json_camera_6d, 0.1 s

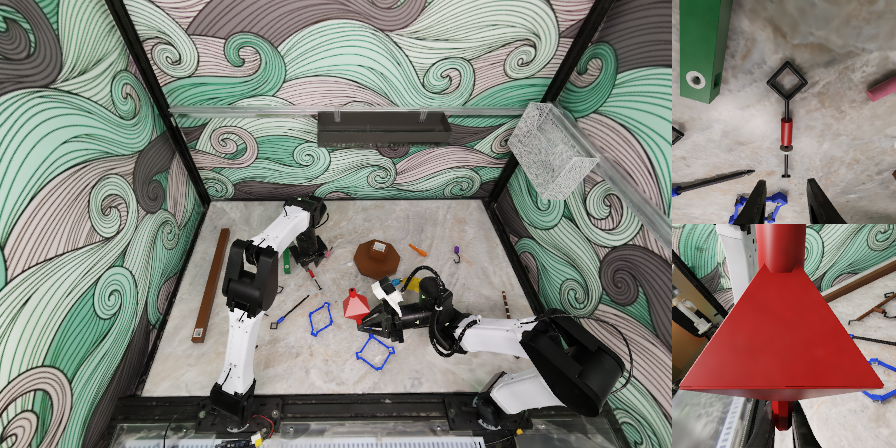R 63 245 741, -98 18 1, -6 -34 94, 12. L -78 132 956, 5 70 71, 87 -37 31, 32. Camera 876, 1 -65 -76
{"right": {"position": [0.063, 0.245, 0.741], "rotation": [-0.175, -0.920, -0.350, -0.059, -0.345, 0.937], "gripper": 0.012}, "left": {"position": [-0.078, 0.132, 0.956], "rotation": [-0.482, -0.607, 0.632, 0.875, -0.373, 0.309], "gripper": 0.032}}

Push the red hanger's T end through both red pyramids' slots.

{"right": {"position": [0.063, 0.245, 0.741], "rotation": [-0.175, -0.920, -0.349, -0.059, -0.344, 0.937], "gripper": 0.000}, "left": {"position": [-0.085, 0.126, 0.958], "rotation": [-0.498, -0.621, 0.606, 0.867, -0.374, 0.330], "gripper": 0.032}}
